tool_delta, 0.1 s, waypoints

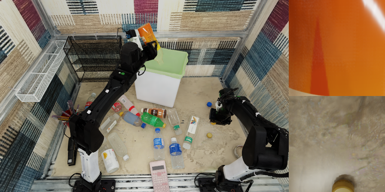R 382 771 428, -1 99 16, 95 6 -30, 29. L 24 408 639, 47 -4 88, 72 -56 -41, 53. Camera 868, -1 78 63, 100 2 0

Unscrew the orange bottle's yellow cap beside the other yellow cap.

R493515551496494508493 L512483557504513505493
